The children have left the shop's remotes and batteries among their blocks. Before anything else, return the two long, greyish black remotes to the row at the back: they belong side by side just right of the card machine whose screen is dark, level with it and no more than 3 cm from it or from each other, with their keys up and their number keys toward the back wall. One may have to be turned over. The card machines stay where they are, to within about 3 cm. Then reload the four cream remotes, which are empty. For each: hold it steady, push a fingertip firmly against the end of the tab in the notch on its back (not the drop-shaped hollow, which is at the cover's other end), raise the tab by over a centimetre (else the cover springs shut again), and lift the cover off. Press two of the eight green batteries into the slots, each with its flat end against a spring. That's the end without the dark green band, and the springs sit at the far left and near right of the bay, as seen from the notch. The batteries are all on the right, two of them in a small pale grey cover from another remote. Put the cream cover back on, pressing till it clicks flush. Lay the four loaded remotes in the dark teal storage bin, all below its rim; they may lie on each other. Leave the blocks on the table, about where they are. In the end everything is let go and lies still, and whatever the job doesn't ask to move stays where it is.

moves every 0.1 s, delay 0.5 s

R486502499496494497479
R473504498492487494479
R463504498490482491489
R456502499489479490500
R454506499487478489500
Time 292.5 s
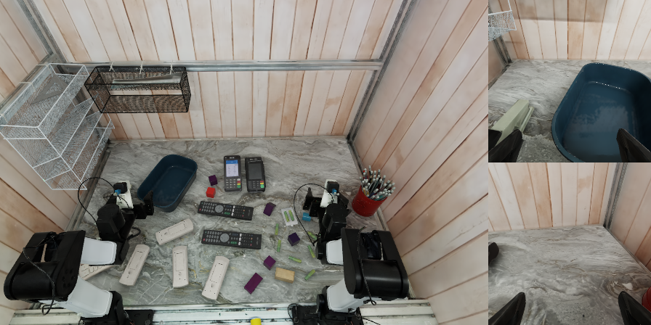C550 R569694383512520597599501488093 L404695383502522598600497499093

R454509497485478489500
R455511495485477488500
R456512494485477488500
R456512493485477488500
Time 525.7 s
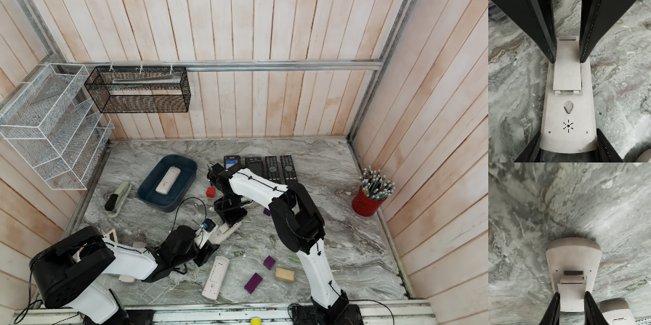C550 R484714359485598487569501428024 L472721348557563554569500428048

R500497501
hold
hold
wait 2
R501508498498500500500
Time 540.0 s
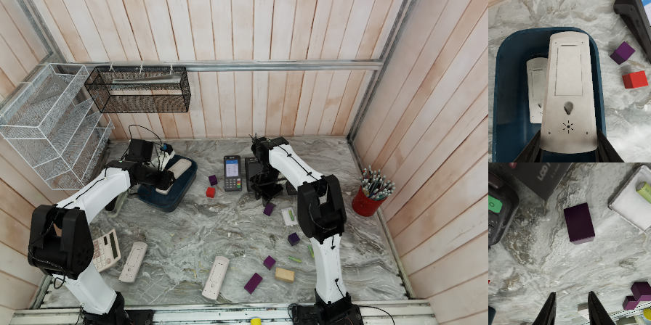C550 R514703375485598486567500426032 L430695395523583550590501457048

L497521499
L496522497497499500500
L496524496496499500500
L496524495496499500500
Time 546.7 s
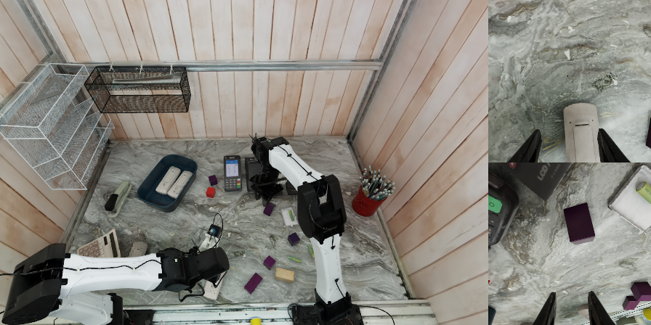C550 R514703375485598486567500426032 L476707328523580555592499462056

L498505504506496500500
L497507503506497500500
L497508502506497500500
L496508503505497500500
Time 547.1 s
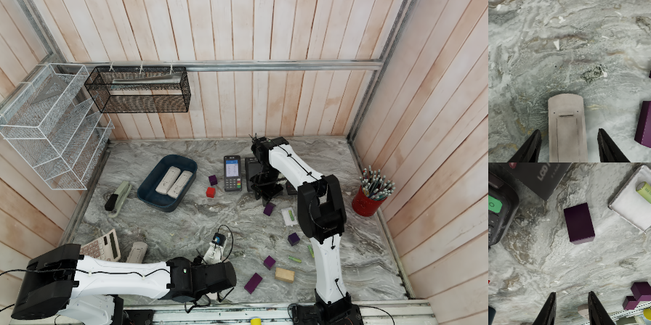C550 R514703375485598486567500426032 L479709323523580556593498464056

L497504503505497500500
L496501504505497500500
L496499504505498501500
L495499504505498501500
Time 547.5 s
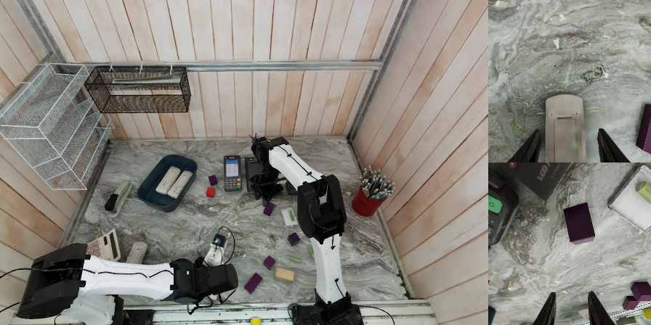C550 R514703375485598486567500426032 L479711323522580556594498466056

L495499504505498501500
L495499504505498501500
L496499503505498501500
L497499502504499501500
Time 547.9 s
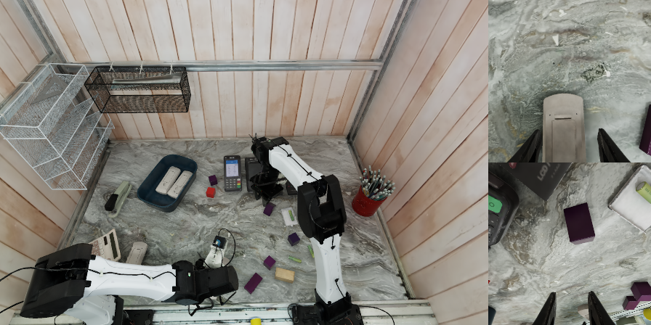C550 R514703375485598486567500426032 L480713323522579557594498467056

L498500501
hold
hold
hold
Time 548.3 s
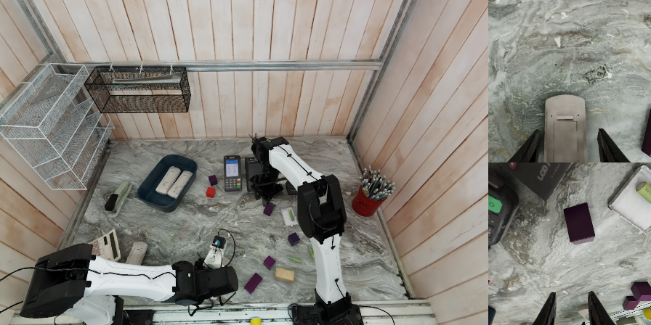C550 R514703375485598486567500426032 L479713324521578559595499468056

hold
hold
L500507500499499500513
L500512501499499500513
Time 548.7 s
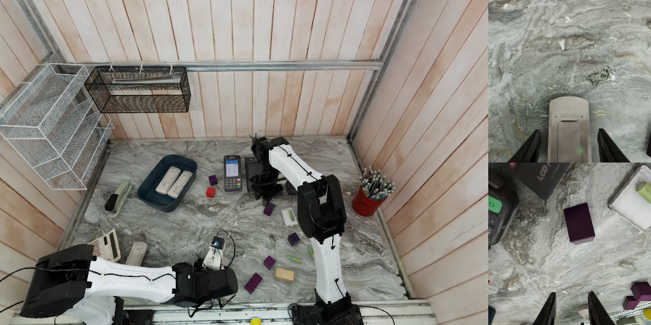C550 R514703375485598486567500426032 L478713324520577561595500468056

L500515501499499500507
L500513501
L502507502
L502505502
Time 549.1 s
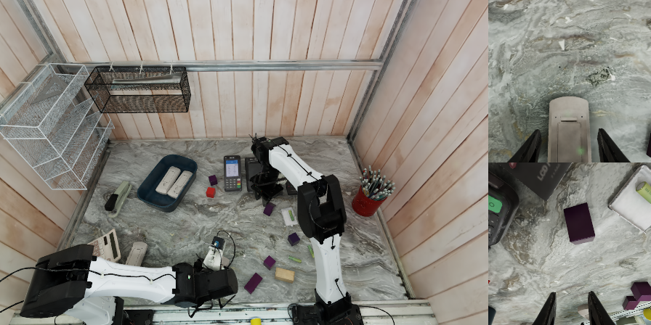C550 R514703375485598486567500426032 L479713324520576561595500468058

L502506501
L501508501
L501509501
L501506501
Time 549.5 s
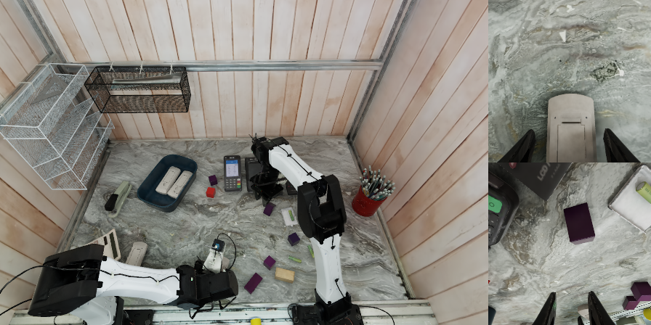C550 R514703375485598486567500426032 L478717324519577561595502469068

L502503501
hold
hold
hold
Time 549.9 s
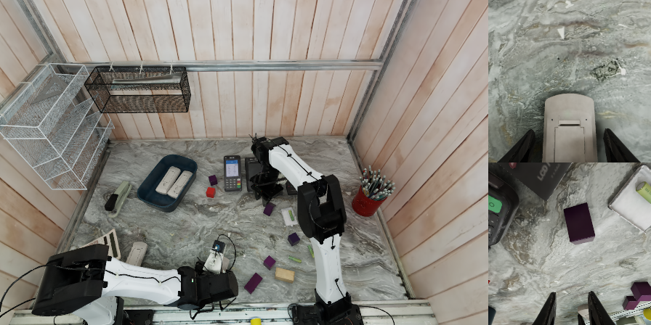C550 R514703375485598486567500426032 L478719324519577561595501469068

hold
hold
L500501500499499499468
L500501500499499499468
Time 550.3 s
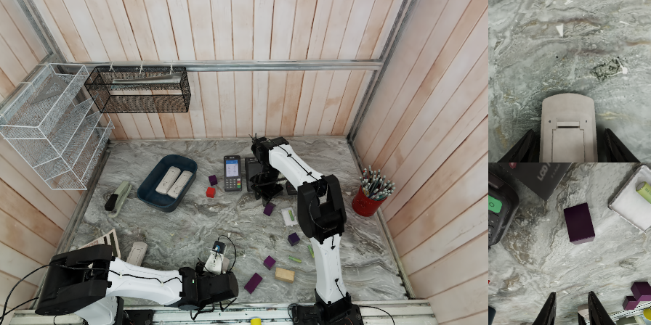C550 R514703375485598486567500426032 L478720324520577561595500469068

L499500500499499499483
L500500500499500500489
L499501500499500500489
L500500500499500500489
L500486501499502500490
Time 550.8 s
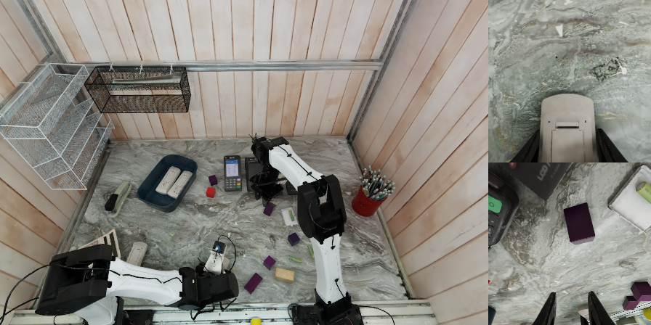C550 R514703375485598486567500426032 L479720324520577561595500469051

L501471502499504500490
L504469508500506500490
L511470513501508499490
L517480524501513499490
L521488532501518500490
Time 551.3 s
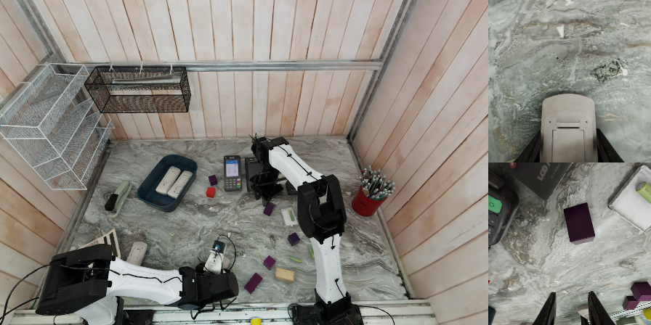C550 R514703375485598486567500426032 L479720325520577561595500470048

L525488533501521499490
L533488534502523497490
L538488534502525497490
L540489538503526496490
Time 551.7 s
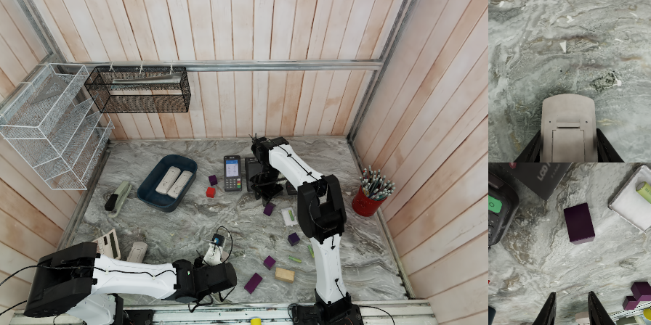C550 R514703375485598486567500426032 L478715328521577560595499467048

L534488526503521496490
L533488525504522495490
L532488524504522496490
L533489528504521495490
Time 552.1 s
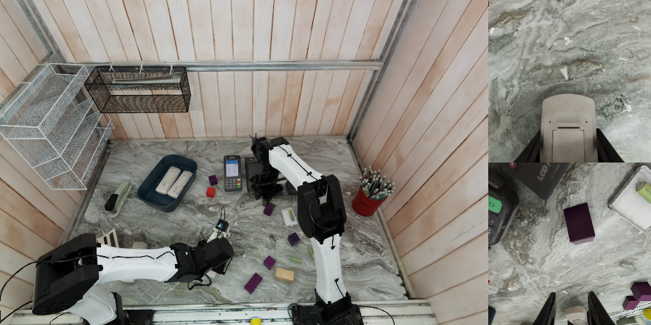C550 R514703375485598486567500426032 L480715339526579555590501456048

L527488523504517495490
L525490515504514495490
L523492510504513495490
L521496509504510495490
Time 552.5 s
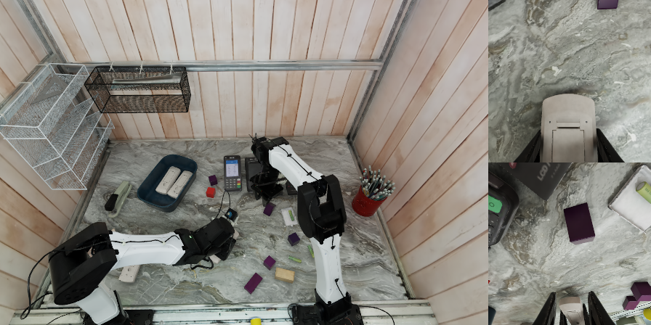C550 R514703375485598486567500426032 L486716348535580549581500442048

L518498509504508495490
L517497508504507495490
L517496507504506495490
L515496506504505495490
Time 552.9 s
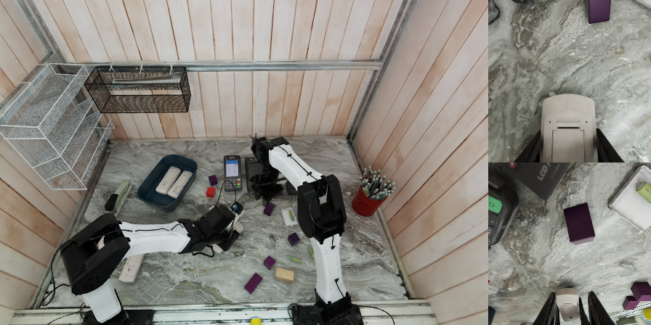C550 R514703375485598486567500426032 L489717355540580544574500432048

L514498505503505495490
L512501504503505496490
L510501503502505497490
L509501501502504498490
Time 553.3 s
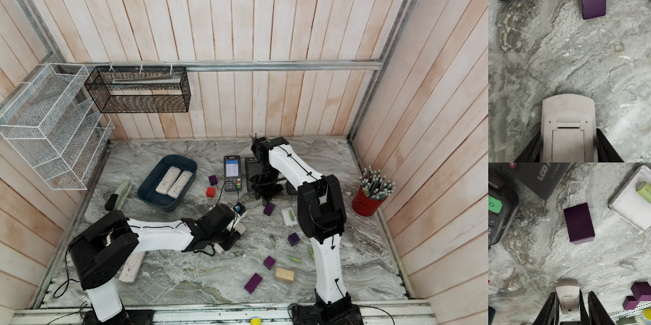C550 R514703375485598486567500426032 L491720356543580542570500429048

L507501499501504498490
L506501499500503499490
L506501498500503499490
L506501498500503499490
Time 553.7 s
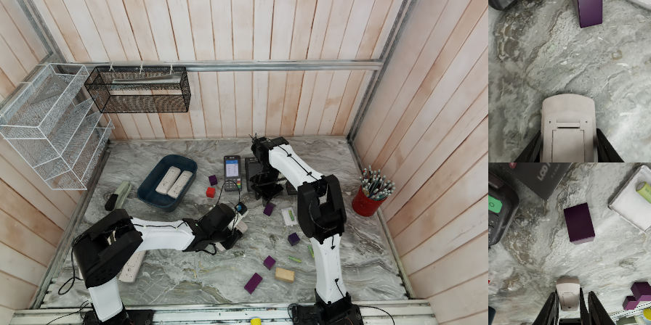C550 R514703375485598486567500426032 L492720358546578543569500428048

L505501498500503499490
L504501498
L503501498
L502501498
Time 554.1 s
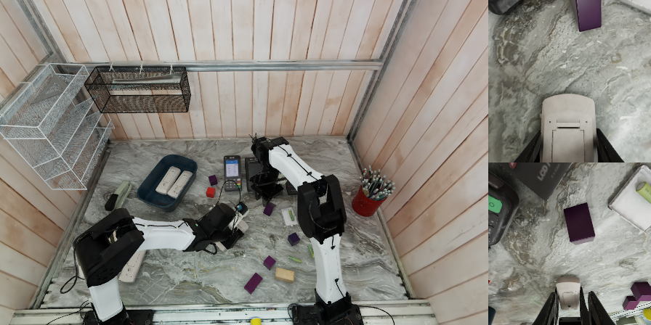C550 R514703375485598486567500426032 L493720358546577543568500427048

L502501498
L501501499
hold
hold
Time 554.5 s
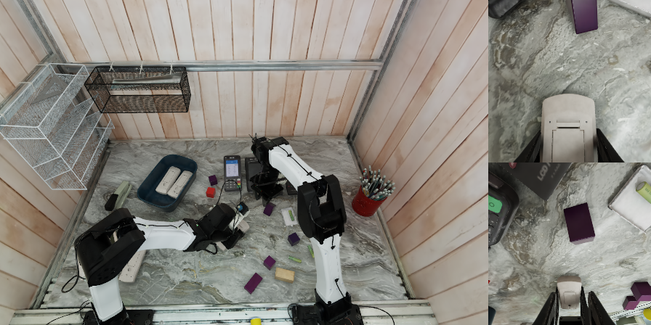C550 R514703375485598486567500426032 L494720358548577543567500426048

hold
hold
hold
R500500500500500500495 L499501499500500500514
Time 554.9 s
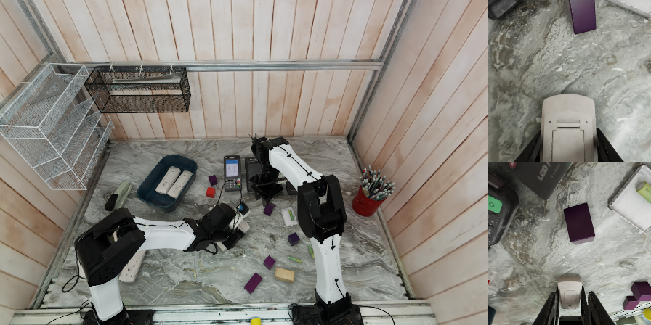C550 R514703375485598486567500426032 L494720358548576543566500425048

R500500500500500500495 L500501499500500500513
R500500500500500500492 L499500500500500500509
R500500500500500500492 L498499501
R500500500500500500492 L498499501
R500500500500500500492 L498499501
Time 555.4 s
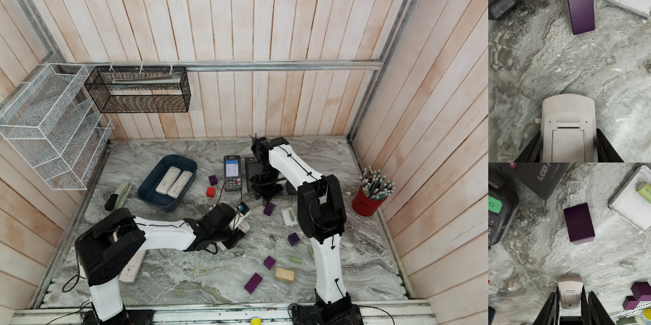C550 R514703375485598486567500426031 L494720358549577542566500425049

R500500500500500500492
R500500500500500500493
R500500500500500500494
R500500500500500500495
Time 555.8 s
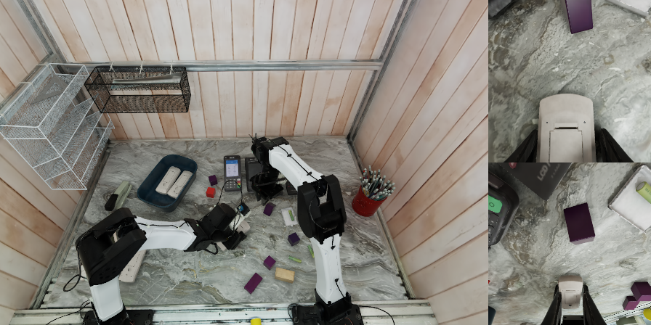C550 R514703375485598486567500426020 L495721358549577542566499425060

R500500500500500500495
hold
hold
hold
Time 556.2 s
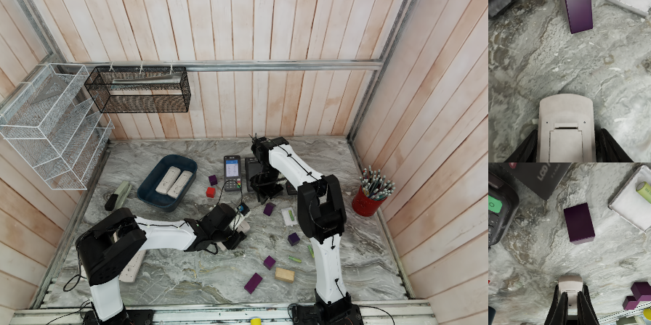C550 R514703375485598486567500426009 L495721358549577542566499425060

hold
L499498500
L499497500
L493497495501500499500
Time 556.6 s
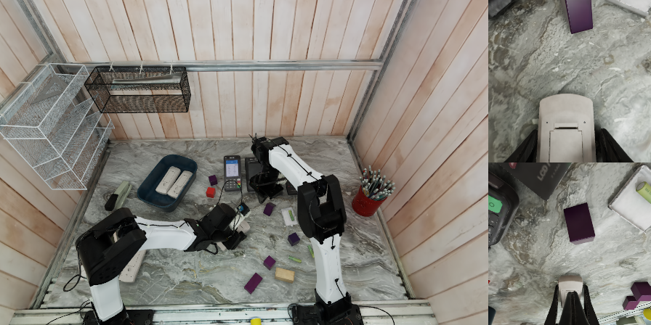C550 R514703375485598486567500426000 L495721358549577542566499425060

L488496490502500498500
L478497481505500495500
L473496476508500492500
L471496474509501489500
L481496482508500491500
R489503490 L487497487506500492500
R479506480 L490498489505501493500
R478505478 L490498490504500494500
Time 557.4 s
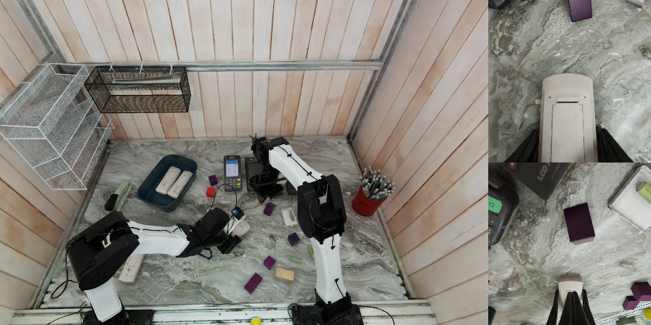C550 R514703375485598486567500426000 L489721353551574543565499424060

R473500478503502501500 L495499493502501496500
R475494485505503503500 L500500497
R478493487505504503500 L502501498
R484492493504503503500 L502501499
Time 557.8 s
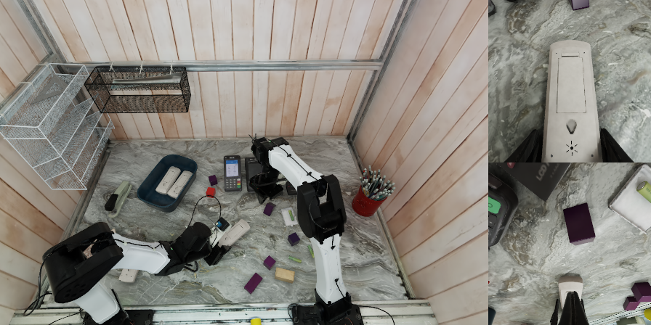C550 R514705374485598485567499425000 L481721347557566549565500424060

R488497495504503502500 L502500499
R490499496503502502500 L502501499
R491500495503501502500 L502501499
R490498496503501502500 L502501499
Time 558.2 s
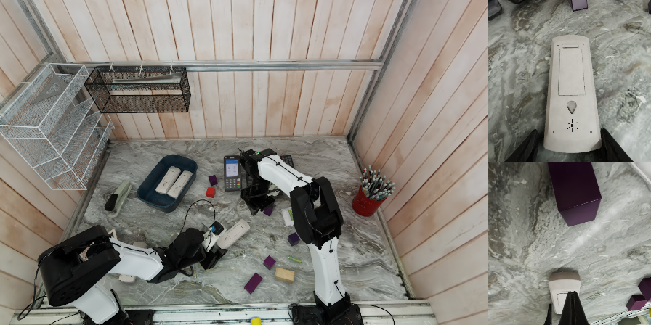C550 R507709366487598482567496426000 L479721345559563550565500424060

R491498496503501502500 L502501499
R492497497503501502500 L502500499
R492497496503500502500 L502500499
R492497496503500502500 L502501499
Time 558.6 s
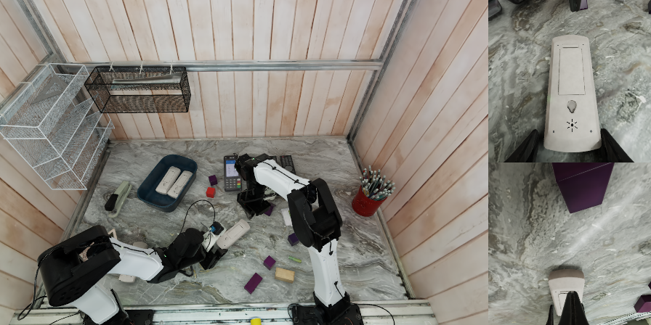C550 R504712364486598483566496425000 L479721345559563551565500424060

R493495497503500502500 L502500499
R495493499503501502500
R496491500503501502500
R497491500503500502500
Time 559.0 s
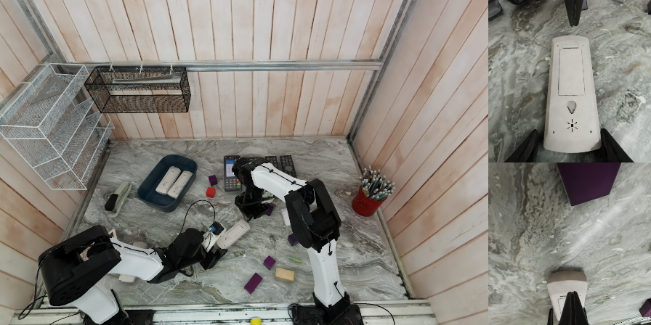C550 R502714362486598484566497425000 L479721345559563551565500424060

R497490499
R498490499
R498491499
R498494500
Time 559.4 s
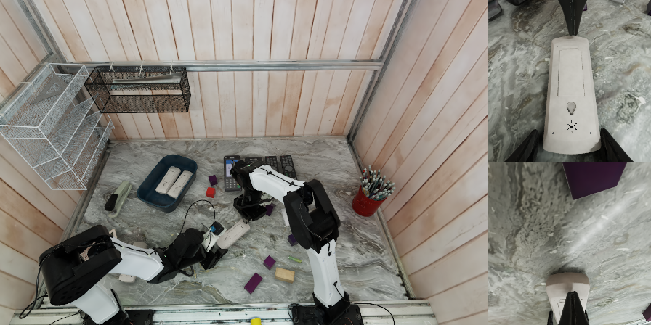C550 R501715362486598484565497424000 L479721345560562551565500424060

R499498500
hold
hold
hold
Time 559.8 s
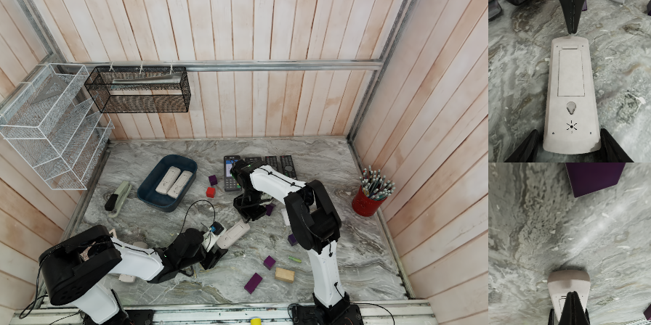C550 R500714362485598486565499424000 L479721345560562551565500424060

L500501500500500501494
L500501500500499501494
L499501500500499501488
L499501501500499501488
L499501500501499501488
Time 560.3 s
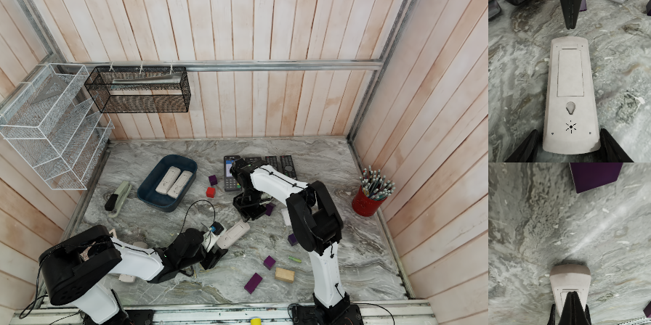C550 R500713362484598487566501424000 L479721345560562550565499424060

L499501500501499501488
L499501500501499501494
L499501500501500501494
L499501500501500501494
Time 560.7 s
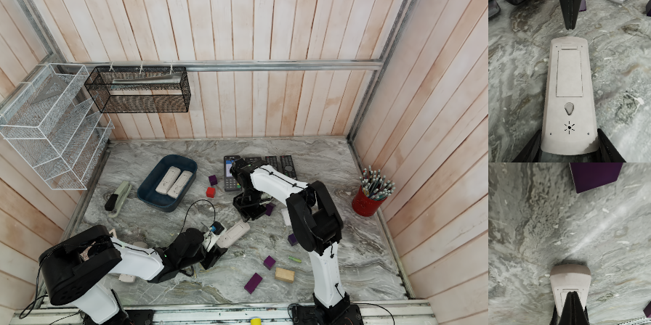C550 R500713362484598487566501424000 L479721345560562550565499424050

L499501500500500501504
hold
hold
R499505499
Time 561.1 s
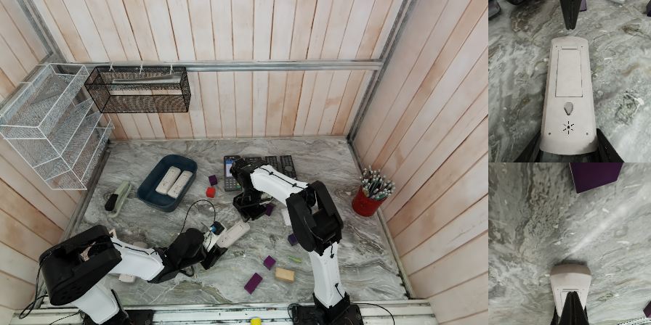C550 R500713362484598487566501424000 L479721345560562550565499424048

R499508499
R498511499
R498514498
R499516497
R499518497498500500500
R499516497
R500513497
R500510498
R501509498
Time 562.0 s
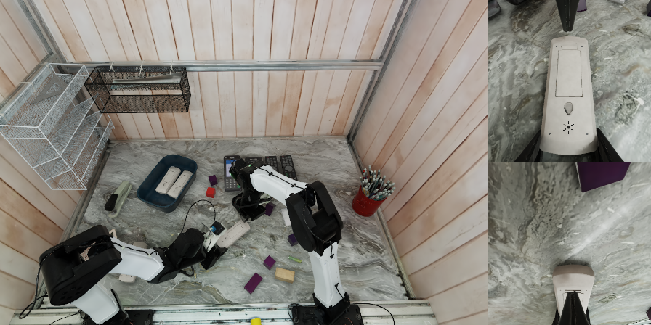C550 R499714362484598488566502425000 L479721345560562550565499424048

R501509497
R501509497
R501508497
R501505498
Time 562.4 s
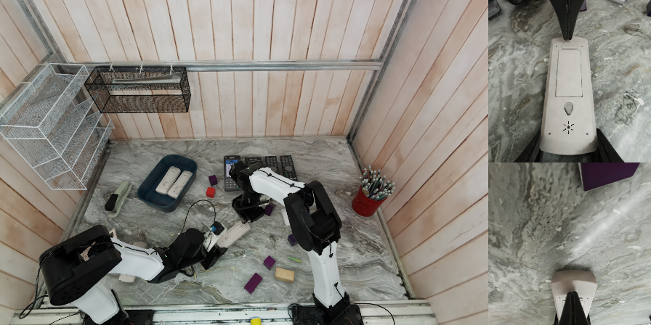C550 R499716362483598488566502425000 L479721345560563550565499424048

hold
hold
hold
R493500494498499501500
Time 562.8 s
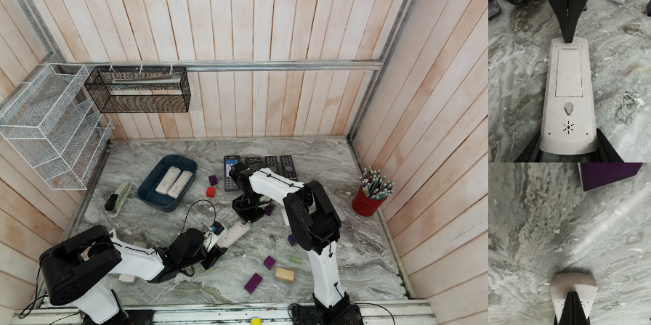C550 R499717361483598487566501425000 L479721345560563550565499424048

R487500488497498503500
R478499479494496505500
R473499473492495507500
R471498471491494508500
R472497472491494508500
R473496472491494508500
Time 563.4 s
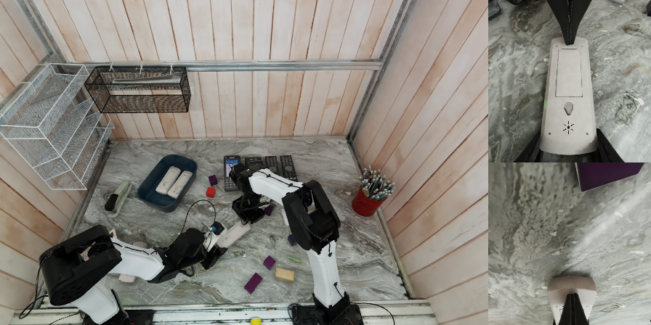C550 R499718361484598486566500425000 L479721345560563550565499424048

R473494472491494508500
R473492472491494509500
R473490472491495509500
R473489472491495509500
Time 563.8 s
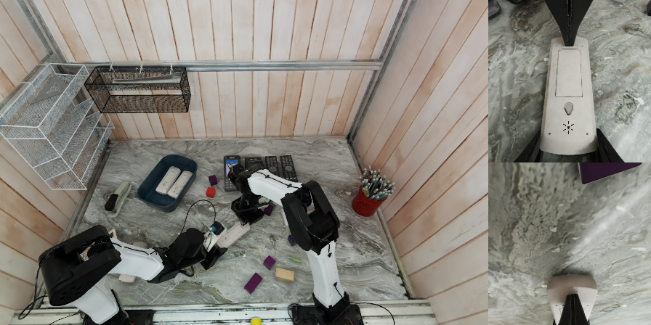C550 R498718361484598487566500425000 L479721345559563550565499424048

R473487472491495509500
R473485472491494509500
R476485475491495508500
R478485478492496508500
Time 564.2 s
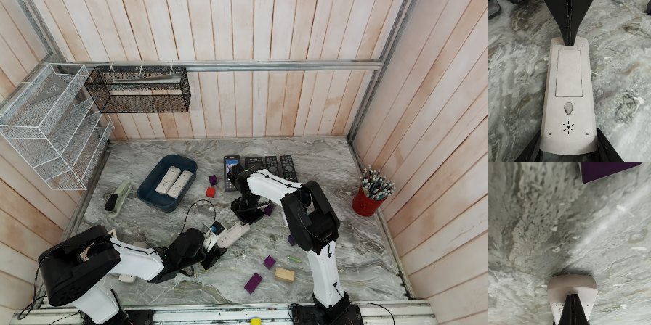C550 R498718361485598487566500425000 L479721345559563550565499424048

R480487480493496507500
R482489482494497507500
R484490484494497506500
R486492486495497506500
R488493488495498505500
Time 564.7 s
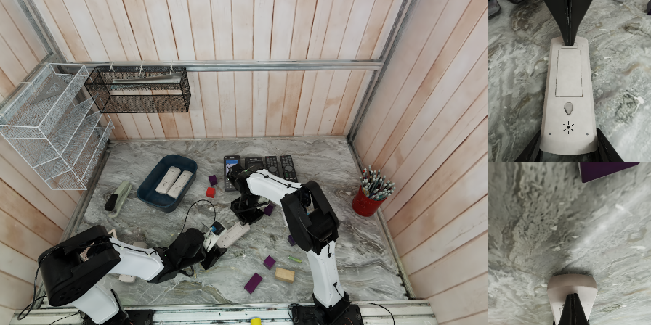C550 R498718361486598487566500425000 L479721345559563550565499424048

R489493489496498505500
R489493489496498505500
R489493489496498505500
R489493489496498505500
R489493489496498505500
R489493489496498505500
R489494489496498505500
R490494490496498505500
R490494490496498505500
R490494490496498504500
R490494490496498504500
R490494490496498504500
R490494490496498505500
R490494490496498505500
R490494490496498505500
R490494490496498505500
R490494490496498505500
R490492490497499504500
R490490490498499503500
R490488491498499503500
R491485492498499503500
R492483494499499502500
R494483495
R498482499501500502500
R502481503502500501500
R502482503
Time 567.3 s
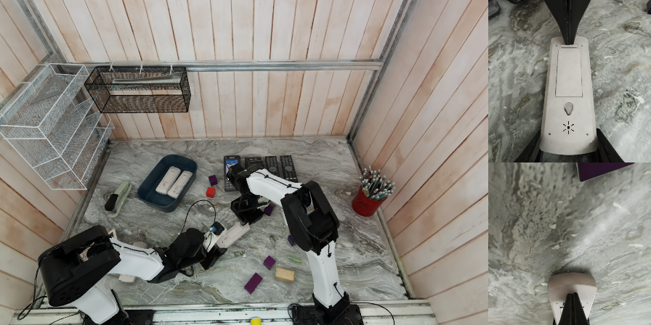C550 R498717360486598487565499424000 L479721345559563550565500424048

R502485503
R502490504
R503494504
R504496505
